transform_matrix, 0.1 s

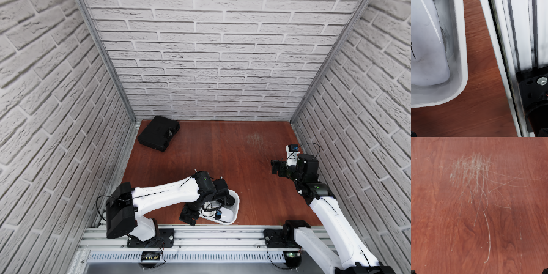R 295 -304 192, 81 0 -58, 0 -100 0, 92. L 92 133 136, 0 25 -97, -95 30 8, 91. Camera -111 83 882, 63 -2 -78, 0 -100 2
right matrix: 0.580 -0.004 0.815 0.295 -0.002 -1.000 -0.003 -0.304 0.815 0.000 -0.580 0.192; gripper: 0.092
left matrix: -0.314 -0.950 -0.002 0.092 -0.919 0.303 0.254 0.133 -0.241 0.082 -0.967 0.136; gripper: 0.091

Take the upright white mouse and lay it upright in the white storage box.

right matrix: 0.579 -0.005 0.815 0.295 -0.003 -1.000 -0.004 -0.304 0.815 0.000 -0.579 0.192
left matrix: -0.310 -0.951 -0.001 0.091 -0.920 0.300 0.254 0.134 -0.241 0.079 -0.967 0.136; gripper: 0.092
